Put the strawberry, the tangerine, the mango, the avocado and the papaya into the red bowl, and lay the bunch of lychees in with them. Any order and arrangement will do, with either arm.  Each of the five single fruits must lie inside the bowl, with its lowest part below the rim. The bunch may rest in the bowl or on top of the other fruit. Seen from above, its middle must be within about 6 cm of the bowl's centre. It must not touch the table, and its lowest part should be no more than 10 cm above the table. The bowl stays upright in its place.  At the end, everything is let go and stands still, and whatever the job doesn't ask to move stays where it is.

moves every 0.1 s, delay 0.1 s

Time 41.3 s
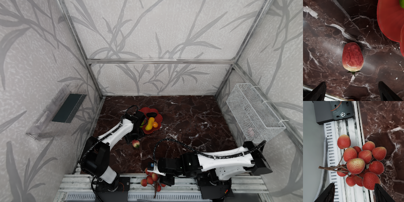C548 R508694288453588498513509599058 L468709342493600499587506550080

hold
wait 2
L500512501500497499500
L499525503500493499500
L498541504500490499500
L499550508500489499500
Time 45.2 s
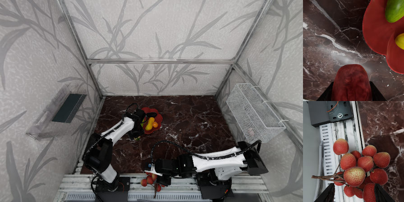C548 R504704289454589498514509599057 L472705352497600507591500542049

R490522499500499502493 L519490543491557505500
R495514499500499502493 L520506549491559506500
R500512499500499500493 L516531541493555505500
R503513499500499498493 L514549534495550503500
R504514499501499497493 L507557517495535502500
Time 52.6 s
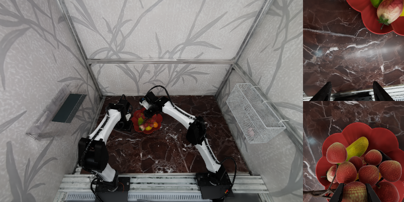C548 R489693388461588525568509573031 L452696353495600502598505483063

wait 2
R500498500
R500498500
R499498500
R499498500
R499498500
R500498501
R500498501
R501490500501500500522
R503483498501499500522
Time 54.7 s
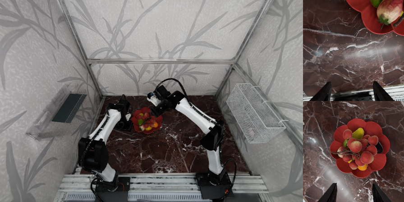C548 R503669376460588527568509572052 L452696353495600502598505483063

R504506498
R504505498
R503502499
R502498500
R501496500
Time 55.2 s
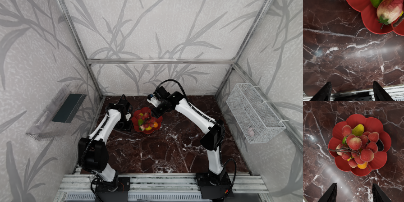C548 R504671376462589525568509573052 L452696353495600502598505483063

R500496499
R500496499
R500496499
R500496499
R500497500
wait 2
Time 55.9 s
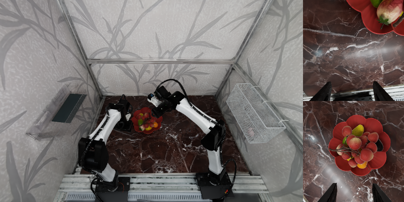C548 R504670375461588525568509573052 L452696353495600502598505483063

hold
hold
hold
hold
hold
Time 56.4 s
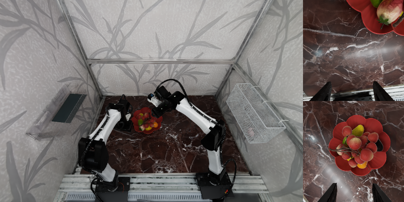C548 R504670375461588525568509573052 L452696353495600502598505483063

hold
hold
hold
hold
hold
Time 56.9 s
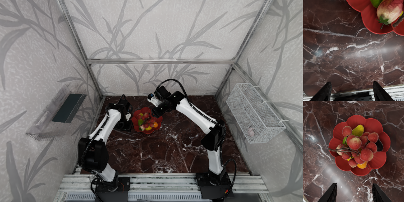C548 R504670375461588525568509573052 L452696353495600502598505483063

hold
hold
hold
hold
hold
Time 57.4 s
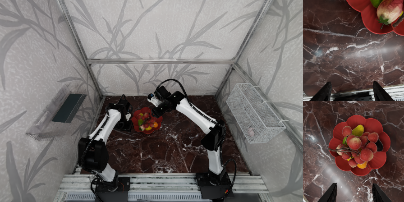C548 R504670375461588525568509573052 L452696353495600502598505483063

done
